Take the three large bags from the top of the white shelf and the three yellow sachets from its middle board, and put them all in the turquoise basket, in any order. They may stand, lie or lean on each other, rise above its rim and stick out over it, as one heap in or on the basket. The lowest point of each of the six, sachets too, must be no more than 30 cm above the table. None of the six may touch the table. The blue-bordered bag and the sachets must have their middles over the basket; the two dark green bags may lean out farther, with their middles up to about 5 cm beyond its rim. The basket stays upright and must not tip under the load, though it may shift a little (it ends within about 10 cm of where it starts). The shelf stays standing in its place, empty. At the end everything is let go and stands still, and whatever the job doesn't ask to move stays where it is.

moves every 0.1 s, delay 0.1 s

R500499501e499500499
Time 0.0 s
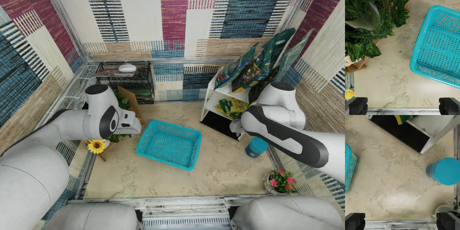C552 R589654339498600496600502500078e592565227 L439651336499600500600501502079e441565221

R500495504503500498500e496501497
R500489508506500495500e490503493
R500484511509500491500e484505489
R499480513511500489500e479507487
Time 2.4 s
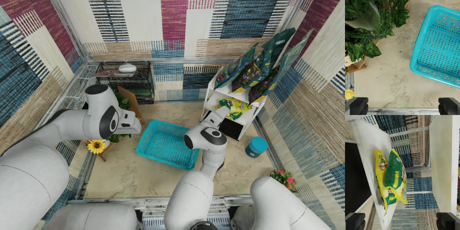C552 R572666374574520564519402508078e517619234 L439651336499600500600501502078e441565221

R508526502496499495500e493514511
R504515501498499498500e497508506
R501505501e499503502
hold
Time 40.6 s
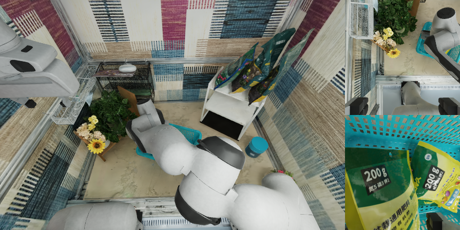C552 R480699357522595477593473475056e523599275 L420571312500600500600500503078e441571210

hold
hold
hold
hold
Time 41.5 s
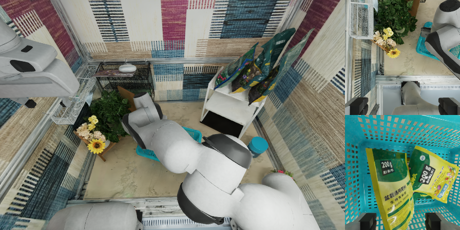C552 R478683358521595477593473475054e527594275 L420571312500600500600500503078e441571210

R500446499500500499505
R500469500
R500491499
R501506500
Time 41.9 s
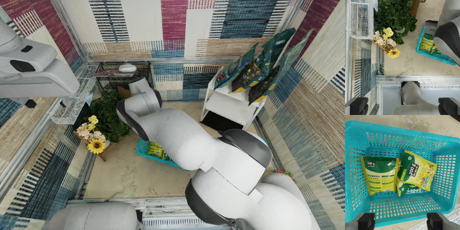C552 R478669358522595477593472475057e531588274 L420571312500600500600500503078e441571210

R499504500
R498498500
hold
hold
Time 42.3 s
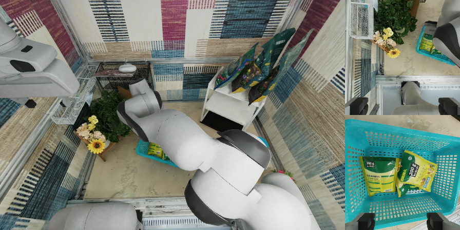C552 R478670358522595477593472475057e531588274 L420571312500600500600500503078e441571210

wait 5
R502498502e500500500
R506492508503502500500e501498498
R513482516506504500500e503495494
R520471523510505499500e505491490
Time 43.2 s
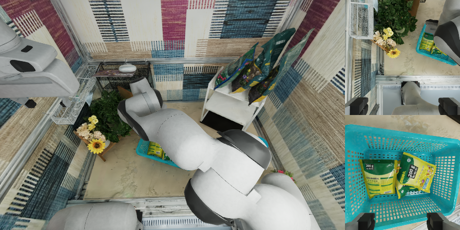C552 R480666362522596480592473471057e531587273 L420571312500600500600500503078e441571210

R528462526513506499500e508488486
R534454529515507500500e510486483
R540446529516508501500e512484481
R546439529517510501500e513484481
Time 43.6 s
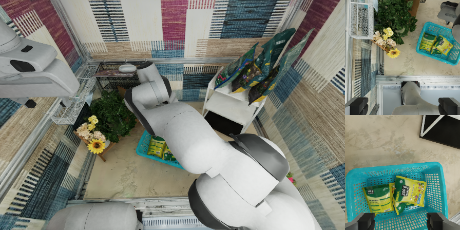C552 R493648375520598498588481456057e535583268 L420571312500600500600500503078e441571210

R552434526517511501500e516483479
R558432522517511502500e518482478
R562431518517512504500e521482478
R566433513517512505500e523482477
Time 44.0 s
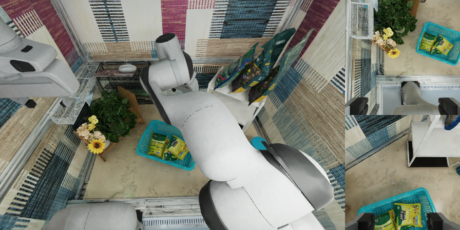C552 R516618386519596520579498438057e541576261 L420571312500600500600500503078e441571210

R570437508515512505500e524483478
R572443504513512506500e525484480
R571450500512512507500e525486482
R569458498511511506500e525487483
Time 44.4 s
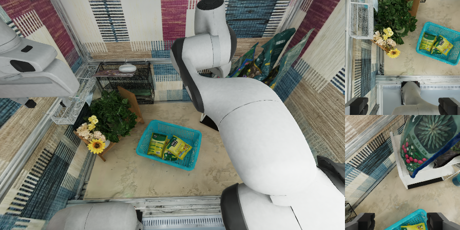C552 R546592389515592536565518426057e550570253 L420571312500600500600500503078e441571210

R564468495509510506500e524489485
R558477495507509506500e523490488
R552483495505508505500e520492490
R542489495504506504500e517494492
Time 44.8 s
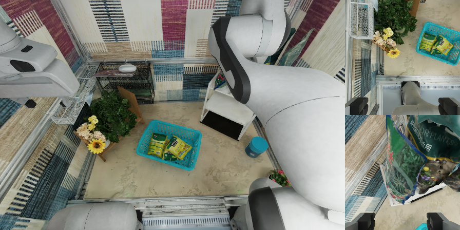C552 R571580387514588545552532421057e558566248 L420571312500600500600500503078e441571210

R529494496503504503500e512496494
R516499497502502502500e508497496
R506502500e504499499
R500503501
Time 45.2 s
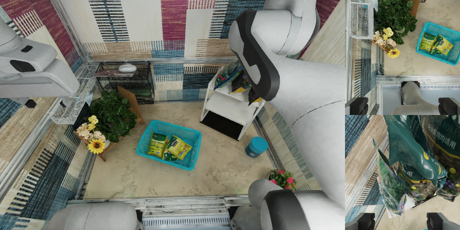C552 R579578386512587547548536420057e562565247 L420571312500600500600500503078e441571210

R500503501
R501503501
R501502501
R501502501
R501502501
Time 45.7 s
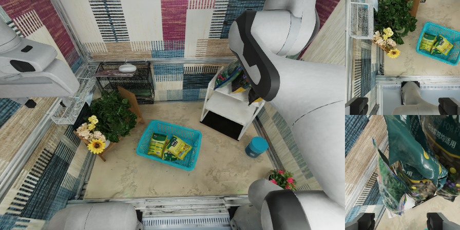C552 R579578386512588547548536420057e562565247 L420571312500600500600500503078e441571210

hold
hold
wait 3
R502511506
R503521511
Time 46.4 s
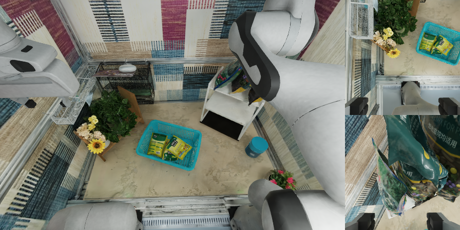C552 R579579387512588547548536420057e563565247 L420571312500600500600500503078e441571210

R503520511
R502515508
R502511506
R502515508
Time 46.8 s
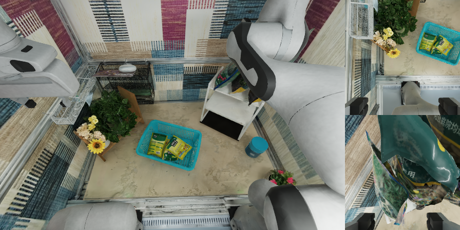C552 R580587390512588547548536420057e564564249 L420571312500600500600500503078e441571210

R502510506
R501505504
R501505503
R502507504
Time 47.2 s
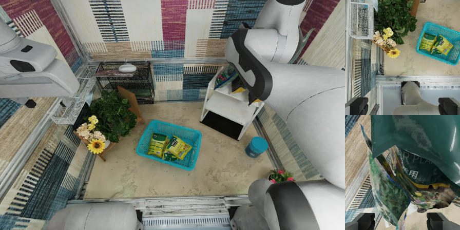C552 R580590393512588547548536420057e564564250 L420571312500600500600500503078e441571210

R502508504
R501506504
R501506504
R502505503
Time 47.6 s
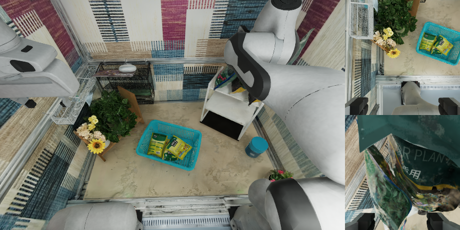C552 R581593394512588547548536420057e565563251 L420571312500600500600500503078e441571210

R501503502500501500460
R500501500500501500460
R500501500499500499460
R501501499499500499471
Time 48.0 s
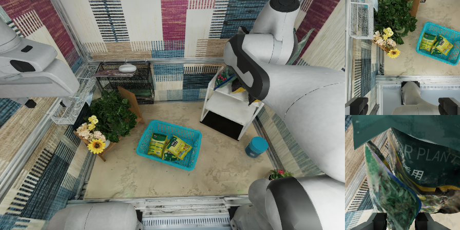C552 R581594395512587547547536420030e565563252 L420571312500600500600500503078e441571210

R501501499499500500471
R502502499499500500471
R501501499
hold
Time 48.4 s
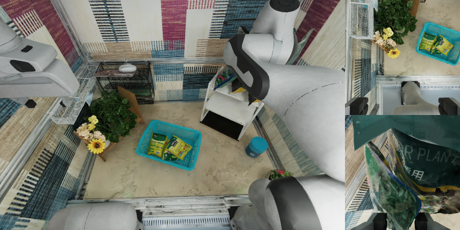C552 R581594395513587547547536420030e565563252 L420571312500600500600500503078e441571210

hold
R501501499
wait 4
R495489499
R488477499
R481468496
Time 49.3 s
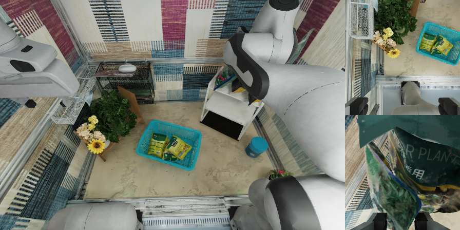C552 R579591394513588545548534419029e564563252 L420571312500600500600500503078e441571210

R478466495
R476480486501499500490
R473489480
R472494475501498501490
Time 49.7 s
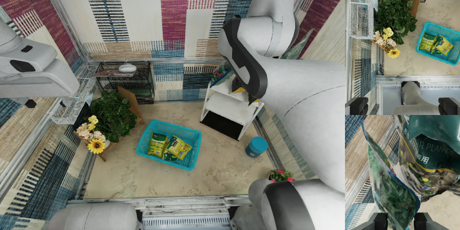C552 R569583389512589545549534419028e562565249 L420571312500600500600500503078e441571210

R474493475
R475492476502498502490
R475492477502498502490
R473493476
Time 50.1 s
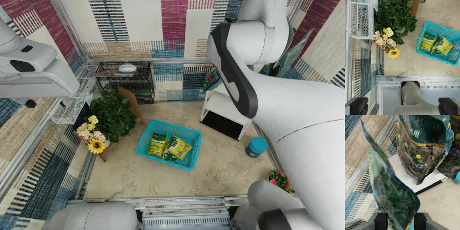C552 R559582379510589545551534421028e558568240 L420571312500600500600500503078e441571210

R473493476501498501490
R474493476
R475493476501498501490
R475496476501498501490
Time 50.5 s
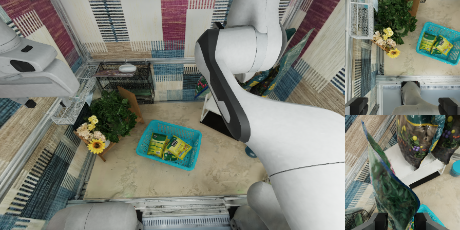C552 R548582368509589544553534422028e556572231 L420571312500600500600500503078e441571210

R475499475501497502490
R477504475501497502490
R479507475501497502490
R482514476501496502490
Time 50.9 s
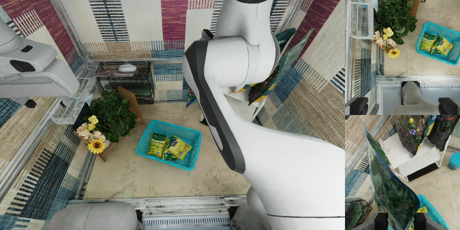C552 R538585358506590543555533424028e556576223 L420571312500600500600500503078e441571210

R484518477501496502490
R490522480501495502490
R492523483502495503490
R495526485502495503490
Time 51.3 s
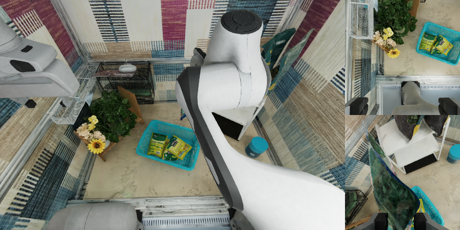C552 R533595349502591542560533427028e558581214 L420571312500600500600500503078e441571210

R496527486501495502490
R496528486501496502490
R496527487501496503490
R496527486502495503490
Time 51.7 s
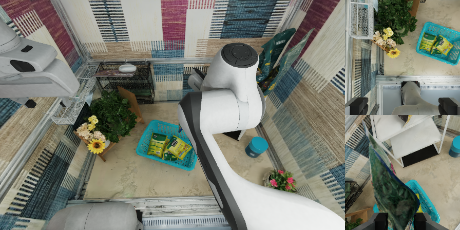C552 R532608343498591541563533430028e561584207 L420571312500600500600500503078e441571210

R496527485501495502490
R495527487502495502490
R496528489501496502490
R496529491502497503490
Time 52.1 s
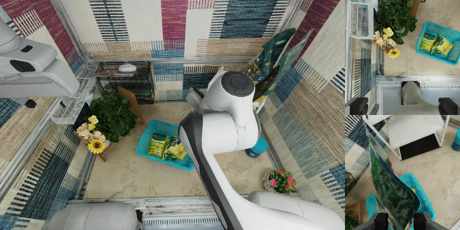C552 R531622337494592539567533434028e565588202 L420571312500600500600500503078e441571210

R497529491501497502490
R497529493502497502490
R497530495502498502490
R497515499502499502490
